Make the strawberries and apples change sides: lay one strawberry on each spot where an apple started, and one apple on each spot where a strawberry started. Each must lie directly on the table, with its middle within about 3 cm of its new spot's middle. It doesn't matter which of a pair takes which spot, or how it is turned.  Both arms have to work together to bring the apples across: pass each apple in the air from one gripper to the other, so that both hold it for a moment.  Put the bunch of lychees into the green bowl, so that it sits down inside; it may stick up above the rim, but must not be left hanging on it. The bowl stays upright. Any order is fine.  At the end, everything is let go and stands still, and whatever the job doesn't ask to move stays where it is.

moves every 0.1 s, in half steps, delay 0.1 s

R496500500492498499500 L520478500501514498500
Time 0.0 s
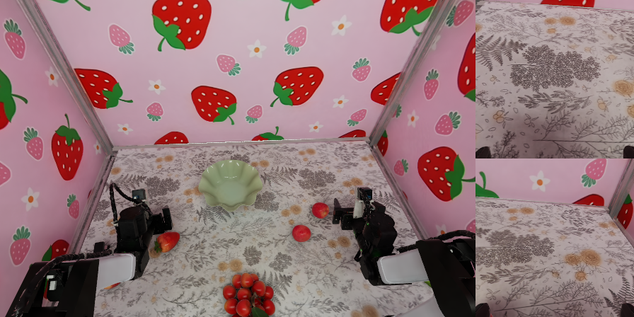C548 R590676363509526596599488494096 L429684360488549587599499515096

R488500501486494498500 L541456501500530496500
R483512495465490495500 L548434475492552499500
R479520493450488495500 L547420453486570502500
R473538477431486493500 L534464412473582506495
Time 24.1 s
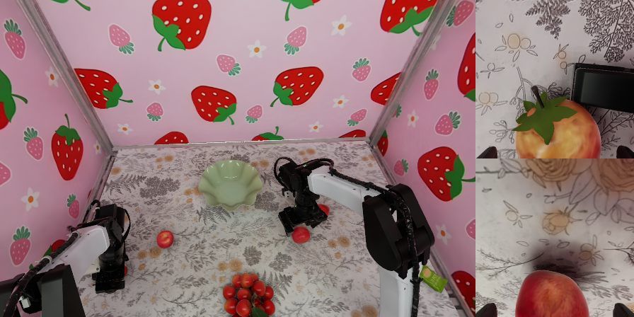C548 R549694344505599485594500533086 L407696310468594489472501596085

R506530476495496498500 L489526506500506500500
R504520480495498498500 L493514512
R503512484496498498492 L494508513502504501492
R503510484495498498492 L496506514502504501492
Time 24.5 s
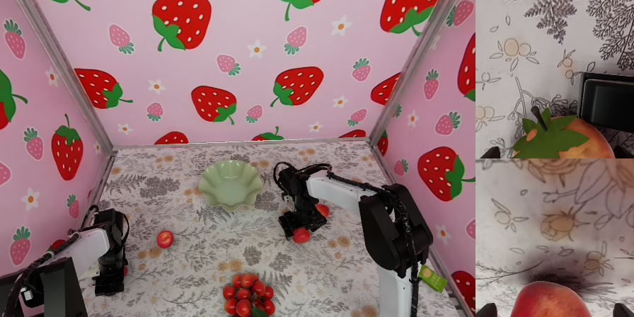C548 R549697343505599485594500533085 L406698310468594489473502596080

R504510482495498498484 L496504514502504501484
R505510483495498498484 L494504513502504501484
R505508485495498498484 L495502511502504501484
R504504491496498500484 L496500509502502501484
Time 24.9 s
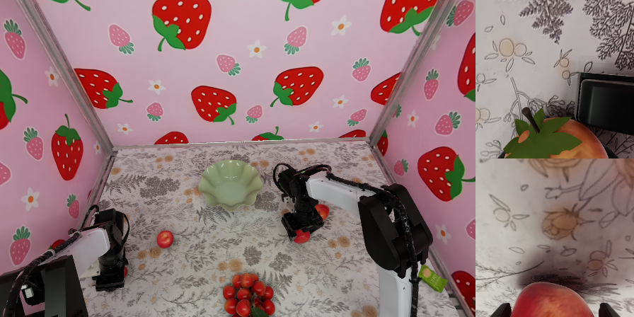C548 R549698342506598484594500534063 L406699310468594489474503596061

R502502495497500501484 L497500507502502501484
R502502496498500499484 L499500508504500502484
R502502496498500499484 L499498508504500502492
R501500498498500499484 L499498506502500501492
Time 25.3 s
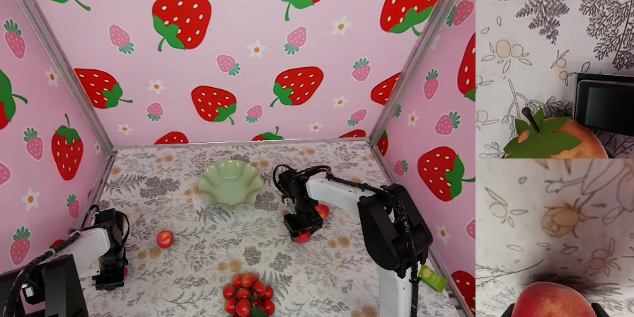C548 R550698342506598483594500534053 L406699311468594489475503597057

R501500498498500499492 L499500506503500499492
R501500498498500499492 L499500506
R501482498498500499492 L500482504
R501464498 L501464503
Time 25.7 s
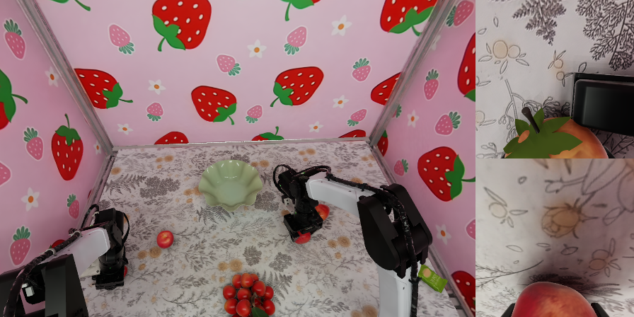C548 R550698341506598483594500534053 L405699311468594490475502597057

R500448500 L502448501
R498434505 L504440491
R498444505 L506456481
R498456504 L509476475493500497490
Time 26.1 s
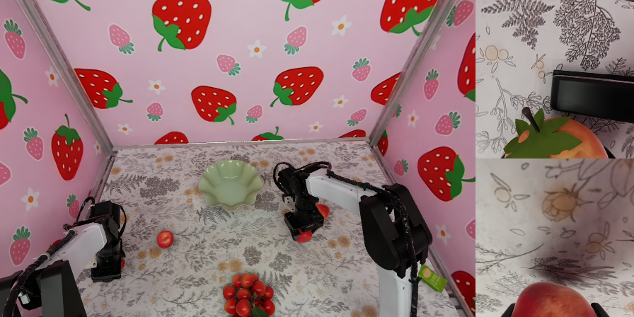C548 R550694341508598480594500534053 L404692315467594494475498597057

R499466502505500502490 L510492472491500496490
R498468505507500503490 L509494475493500497490
R496468509509500504490 L507494479495500498490
R496470509509500504490 L506494481495500498490
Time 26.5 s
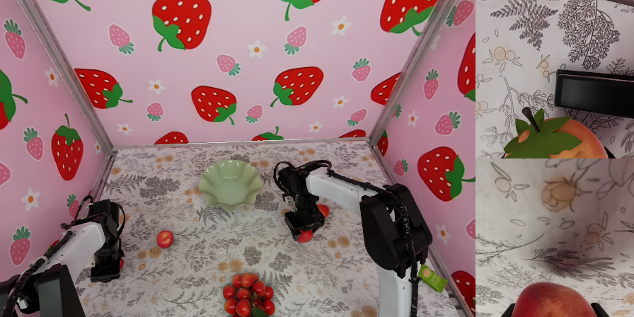C548 R550693340508597479594499534053 L405691314467594492475499597057

R496472509509500504490 L506494485
R496482509505500502490 L505498489
R498492505 L503500493
L502500496
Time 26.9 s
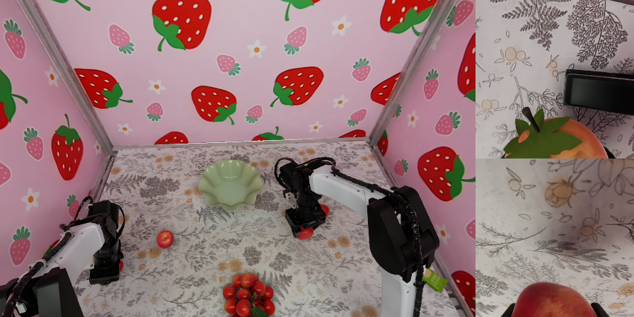C548 R550689341507598482594500534053 L405690312468594490475501597057

hold
R498504499
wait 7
R491498509506512516490 L530492507499516497490
R481492518513524530490 L559482515500534496490
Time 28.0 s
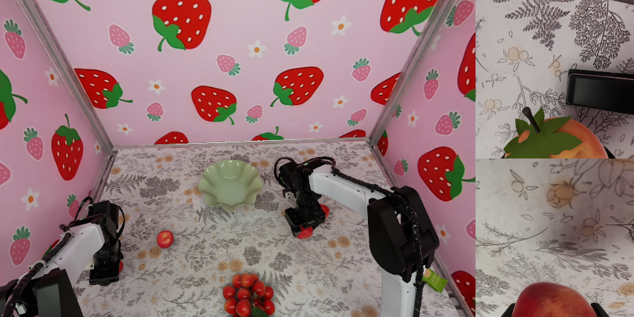C548 R549689341506598482594500535053 L405690311468594490475502597057

R493480516517540540490 L608472523497560492490
R507464514519552546490 L639468526495578491490
R516452514522560549490 L657474530493586490490
R515450515521560551490 L659478535495588491490
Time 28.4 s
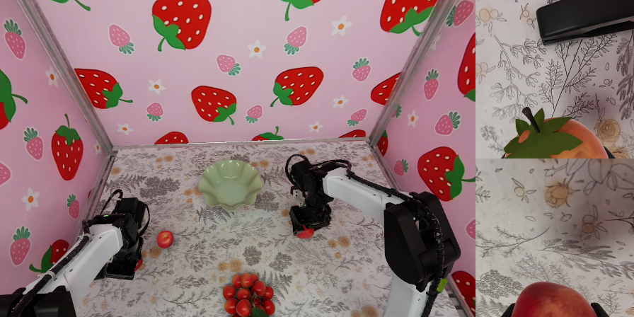C548 R550687341489599488597513518053 L422686315468595501508502600057

R511454514521558551490 L661480542498588490490
R511454516521558551490 L662486543498588490490
R511454516521558551490 L665492542495590491490
R512450518523558552490 L667494543495592491490
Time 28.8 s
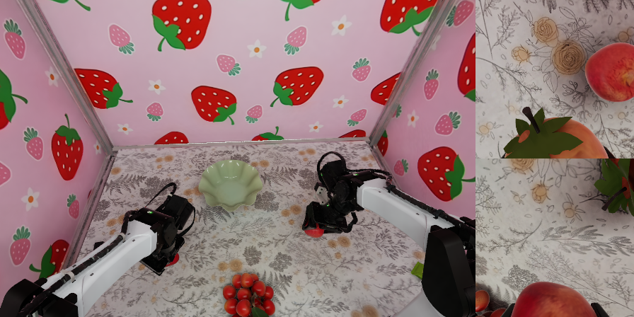C548 R556680339465593504592536487053 L452683321477596514560503580057

R512448518522558554490 L671492549499592493490
R512446516522556554490 L673492550501594492490
R511442514523552556490 L674494546503596493490
R511438514524548559490 L676494543504598495490
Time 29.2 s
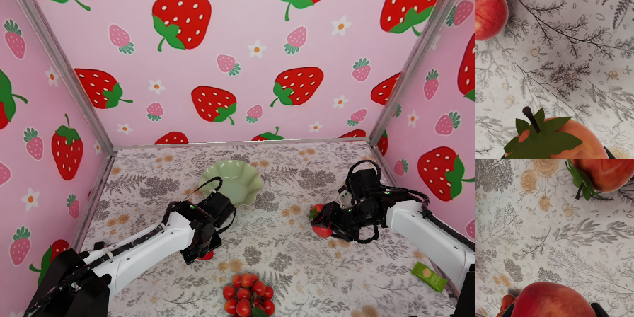C548 R560674338449583524575556464053 L478682327488597521590502543057

R516432514526542560490 L676496538504600495490
R519428513530536561490 L676498536504602495490
R525420513534530561490 L674500533504602495490
R529416513539526561490 L674502531504604495490
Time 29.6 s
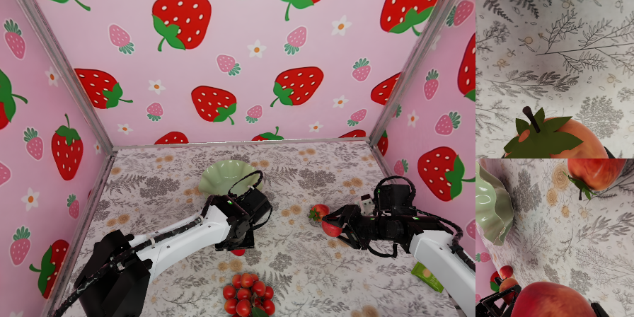C548 R565667336438565544547576455053 L503682332500597524600501495057

R532408516545524557490 L677504530504604495490
R535404515548522554490 L678506528504604495490
R534412506543522552490 L677512534510600493490
R538420497539522550490 L676518538513596490490
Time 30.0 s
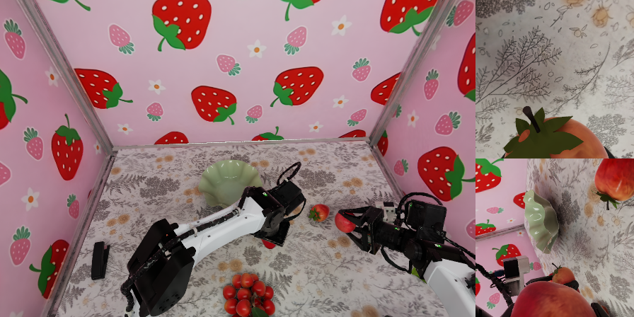C548 R572658337435539565516591461053 L530683339514596522585499448057

R531448490524518544490 L649538533514580489490
R522468486514516537490 L623556528513564490490
R510474493512506523490 L575564509507542494490
R503476497512500512490 L548558501504526495490
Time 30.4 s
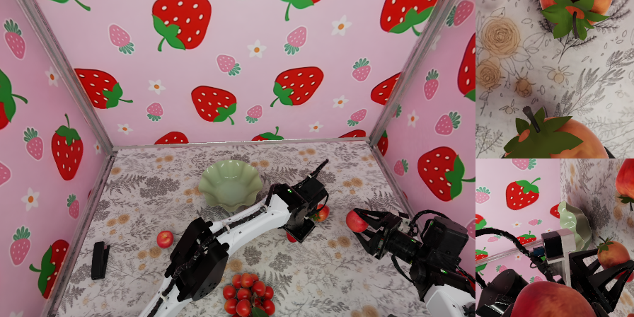C548 R577655335437525573494593463053 L545690344522595520566501425057

R503476503514498504490 L531542494502516495490
R503480503513498499490 L525536493502510495490
R503484503514498498490 L527528494502508495490
R504484502515498496490 L528518497501506492490
